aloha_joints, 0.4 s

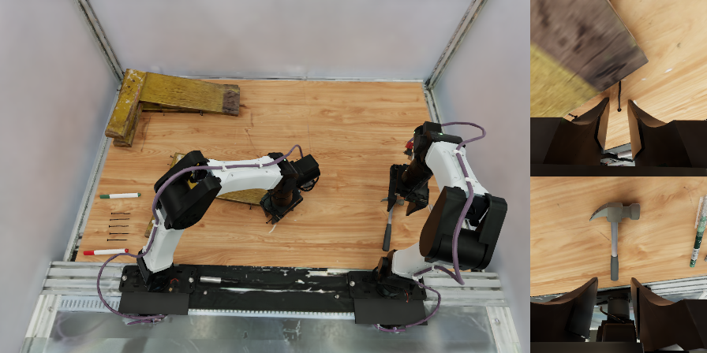R joints -13 84 57 -64 0 1, 197 -348 84, -2 1 -100, -25 -97 0, 45. L joints -58 118 83 -50 -2 -11, 190 0 14, 5 -4 -100, -73 -69 -1, 22. Camera -179 6 934, 48 2 -88, 3 -100 -1
[-1.010, 2.066, 1.443, -0.881, -0.028, -0.200, 0.26, -0.229, 1.467, 1.002, -1.118, -0.002, 0.014, 0.52]

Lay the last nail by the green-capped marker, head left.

[-1.010, 2.066, 1.442, -0.880, -0.028, -0.200, 0.00, -0.229, 1.467, 1.002, -1.118, -0.002, 0.014, 0.52]
